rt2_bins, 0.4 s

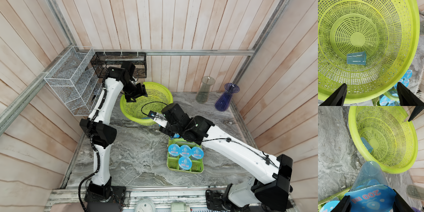R 297 20 254, 60 37 -71, 79 -38 48, 56. L 455 165 252, 28 -34 -90, 19 -90 40, 75. Camera -51 28 799, 63 4 -77, 6 -100 0

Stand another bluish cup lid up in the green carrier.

0 100 117 116 93 146 169 213 132 129 99 166 118 87 64
